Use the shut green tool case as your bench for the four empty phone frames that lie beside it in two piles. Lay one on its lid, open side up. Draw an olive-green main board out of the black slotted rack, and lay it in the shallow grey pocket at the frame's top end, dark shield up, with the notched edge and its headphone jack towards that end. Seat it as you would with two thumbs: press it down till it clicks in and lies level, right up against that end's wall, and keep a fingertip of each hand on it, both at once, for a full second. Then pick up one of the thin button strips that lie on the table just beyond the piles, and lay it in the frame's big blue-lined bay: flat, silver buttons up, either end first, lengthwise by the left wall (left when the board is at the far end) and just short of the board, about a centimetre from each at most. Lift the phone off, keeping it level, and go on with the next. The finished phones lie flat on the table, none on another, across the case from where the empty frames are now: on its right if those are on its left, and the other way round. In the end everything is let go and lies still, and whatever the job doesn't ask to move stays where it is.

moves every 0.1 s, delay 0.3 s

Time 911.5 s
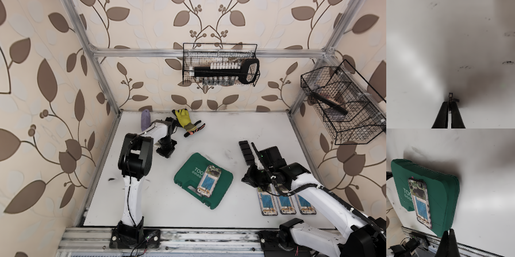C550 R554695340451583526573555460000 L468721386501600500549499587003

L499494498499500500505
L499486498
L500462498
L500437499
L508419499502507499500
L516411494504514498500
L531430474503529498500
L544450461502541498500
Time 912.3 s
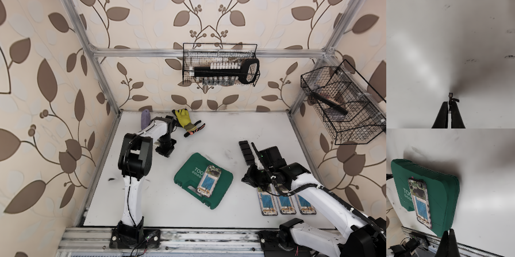C550 R554695340451583526573555460000 L468715385499600496549504587003

L551468454502550498500
L552479455502553498500
L550482460503554497500
L550480464504554496500
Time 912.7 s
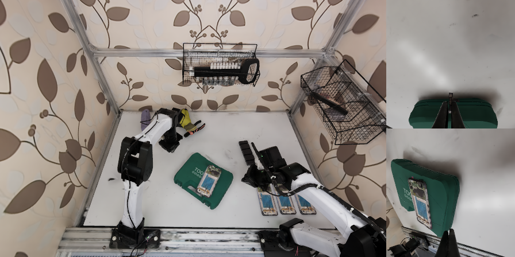C550 R554695340451583526573555460000 L477700378499600497570503571003

L552479466505555494500
L553478466505555493500
L553479466505555493500
L554479466505555493500
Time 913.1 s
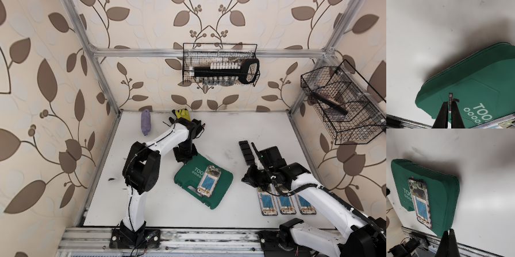C550 R554695340451583526573555460000 L493701361496600493597506524003

L542489477505542493500
L530500488505530493500
L517505501505516493500
L509508507504508494500
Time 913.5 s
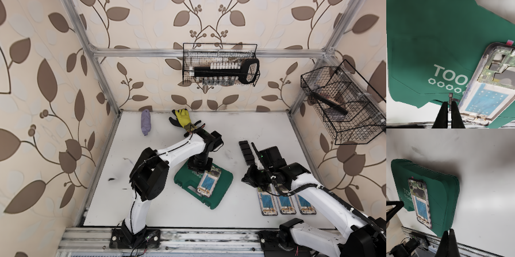C550 R554695340451583526573555460000 L507700347494600494595504470003

L509503509505504494500
L510499510505503493500
L510496509504502494500
L509495508504502494500
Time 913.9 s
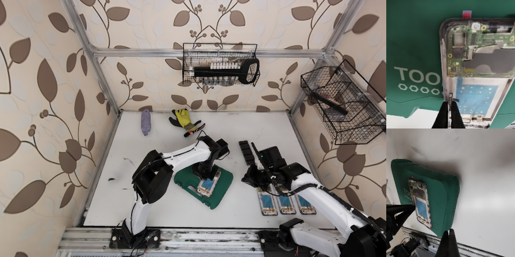C550 R554695340451583526573555460000 L510705344494600495589503454003

L508495508504502495500
L508495508504502495500
L508495508504502495500
L508494508504501495500
L508495508504501495500
L508495507504501495500
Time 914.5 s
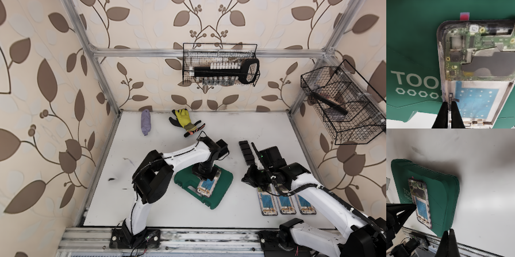C550 R554695340451583526573555460000 L511706344495600495588502453003

L506495506503500496500
L505495505502500497500
L504495505502500497500
L504495504502500497500
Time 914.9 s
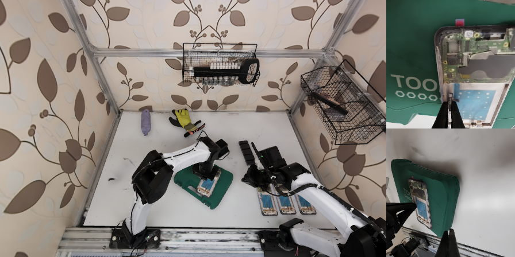C550 R554695340451583526573555460000 L511706344496600496587501451003

L500495500
L497495497
L496495497
L496495497
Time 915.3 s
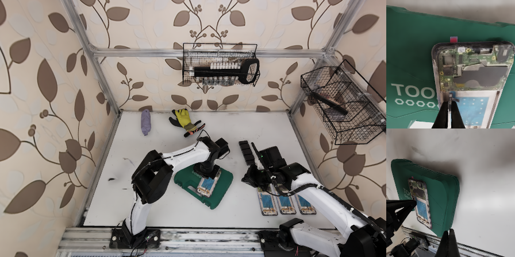C550 R554695340451583526573555460000 L514706347500600499587500451003

L497496497
L498496497
L499497498
L500498499
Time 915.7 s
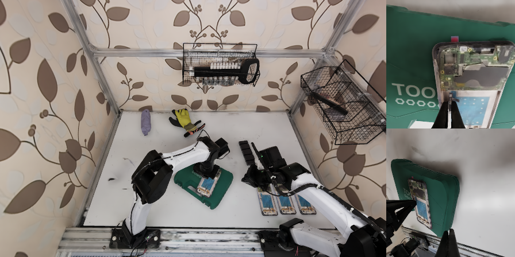C550 R554695340451583526573555460000 L513706346500600499587500451003

hold
hold
hold
hold
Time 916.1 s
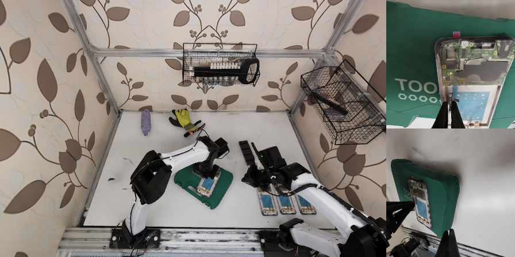C550 R554695340451583526573555460000 L513705346499600499587500451003

R500500500500500500505 L501502500500498500500
L501503500500496500500
L501503500500496500500
L501503500500497500500
L501503500500497500514
L501503500500498500507
L501503500
L501503500
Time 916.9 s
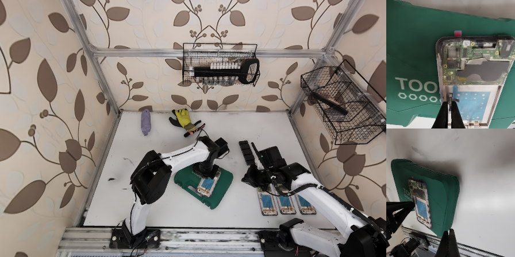C550 R554695340451583526573555460000 L513705346499600499588500452005

L501503500
L501503500
L501503500
L500502500
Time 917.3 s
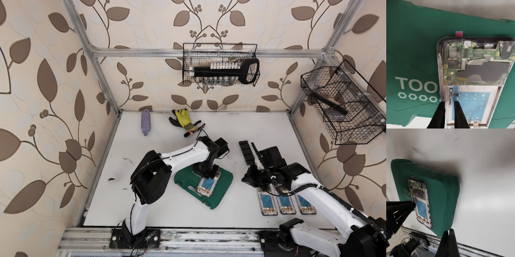C550 R554695340451583526573555460000 L513705346499600499589500454010

L500502500
L498489500
L496476500
L473470500
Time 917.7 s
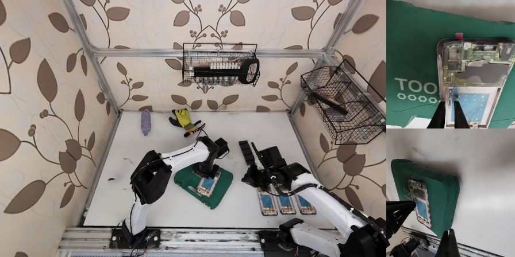C550 R554695340451583526573555460000 L513705346500600499589500454010

L451468501
R484501504496500493521 L429471501
R468502508492500486521 L420475499
R454500512490500481535 L423480499500504501500
R453497517490503479522 L426484498500506501500
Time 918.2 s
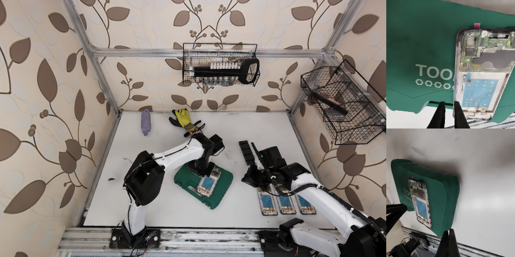C550 R554695340452584525574555460004 L504699346500600498590499457010

R459497517491506477533 L426486497500507501500
R461501515489507475522 L425486497500508501500
R463504510488506474533 L450489496500508501500
R465505507487506473522 L475493496499509501500
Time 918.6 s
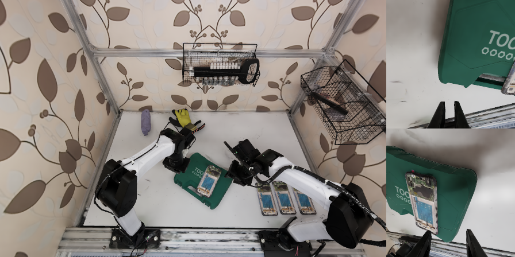C550 R538696344466593514584537460046 L479693347501600499592499461010

R478510502489505477518 L496497495499509501500
R490515498491505480507 L500498496499507501500
R507520492493504485500 L500498496499505501500
R510521493496504489500 L500498497499504501500
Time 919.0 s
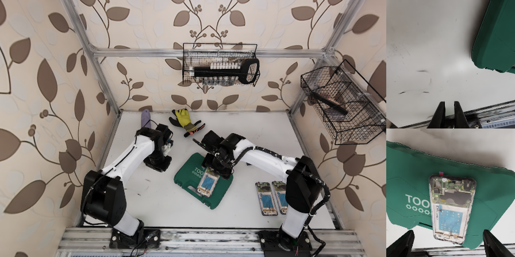C550 R521696351485599505589515457085 L463690348500600500592500460010

R508515494498502493500 L500498497499503500500
R506512495499502494500 L500498499
R503508497499501495500
R502506498500501496500
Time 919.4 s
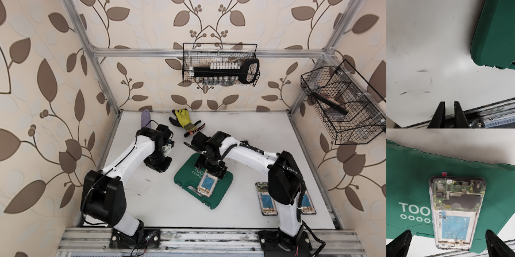C550 R519701350496600500589503454090 L463690347500600499590500456010

R502506497500501496500 L500498501
R502506497500501496500 L500498502
R501506497499501496500 L500498502
R502506498499501497500 L500498502
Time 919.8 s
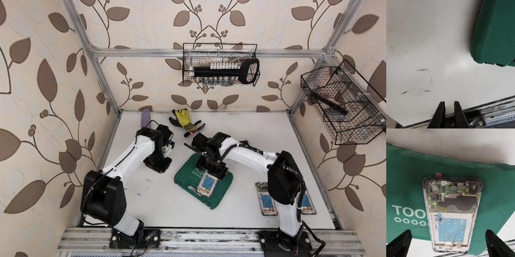C550 R520702350497600499588502453090 L462690346499600498589500455010

R502503499 L501498502
R502499499 L501499502
R502498499 L501499502
R501498499
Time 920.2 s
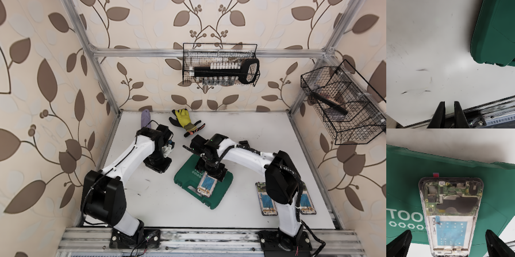C550 R520704349500600499588500453090 L462690346499600498589500455010

R501498499
R500498499
R500498500
R500498500
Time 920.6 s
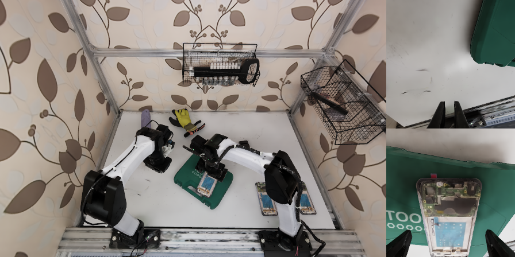C550 R521704349501600499588499452090 L462690347499600498589500455010

R499498500
R499498500
R499498500
R499501499 L500500501501500500540
R498504497 L500500500501500500540
R498507497 L500500500501500500540
R498510498 L499500499500500501540
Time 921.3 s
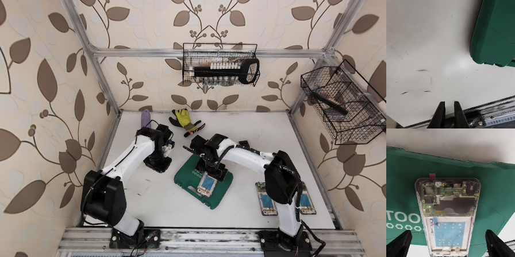C550 R521704349501600499588498452090 L463690347500600498589500455019

R497510500 L499501499500500501540
R496511502 L499501499499500501521
R496508502 L499501499499500501505
R496506503
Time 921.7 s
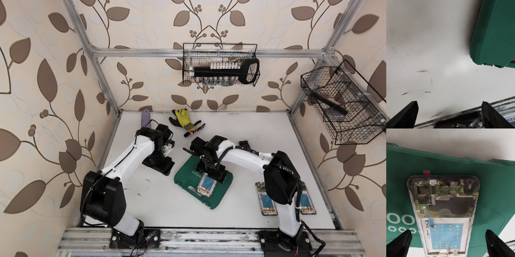C550 R521706348502600498588497453090 L463690347500600499589500455084

R496504502
R496503502
R497503501
R497503501
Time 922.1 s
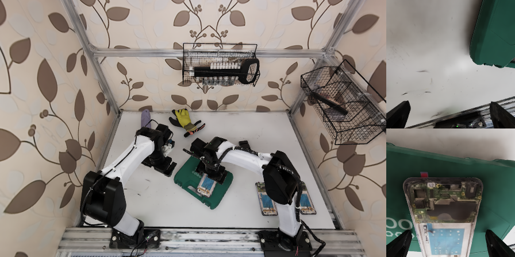C550 R521708348502600498588498453090 L463690347500600499589500455096

R498503501
R499502501
hold
hold
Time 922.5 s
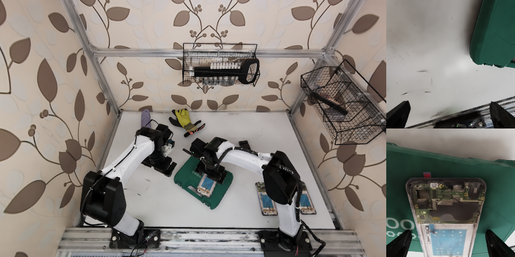C550 R520708348501600499588499452090 L463690347500600499589500455096

hold
hold
R500501500499500500495
R500501499499500500495
